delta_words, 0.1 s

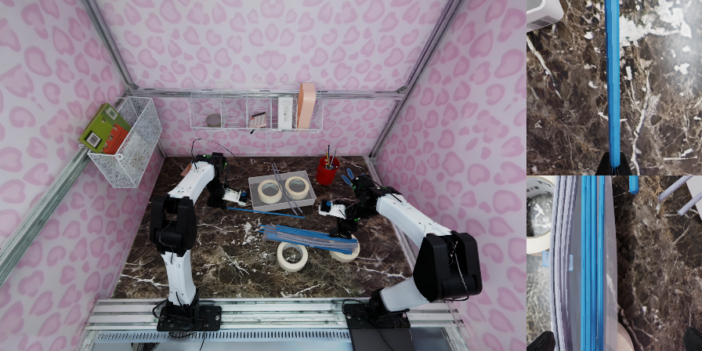R 262 755 391, -48 87 7, 18 2 98, 89. L -154 761 467, 14 99 -7, -15 -5 -99, 3. Camera 871, 0 77 64, 100 0 0

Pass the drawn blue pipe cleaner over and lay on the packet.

R left 1 up 4 away 2 tipaway 1 ccw 1 tipleft 1 open 1 L right 39 up 11 near 6 tipaway 2 ccw 1 tipright 1 close 3
